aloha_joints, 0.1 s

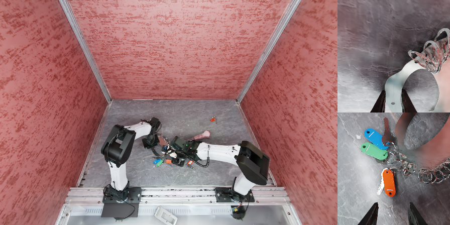R joints 58 98 57 -25 -6 -11, 186 22 54, 13 38 -91, 94 -33 0, 39. L joints -24 109 65 -47 3 -47, 286 166 13, -4 -3 -100, 38 -92 1, 20. Camera -121 66 883, 63 -1 -77, -1 -100 1
[-0.421, 1.898, 1.134, -0.824, 0.048, -0.826, 0.22, 1.013, 1.703, 0.988, -0.437, -0.106, -0.197, 0.42]

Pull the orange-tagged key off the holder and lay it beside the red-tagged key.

[-0.411, 1.908, 1.125, -0.799, 0.008, -0.834, 0.00, 1.044, 1.717, 0.993, -0.424, -0.081, -0.152, 0.44]
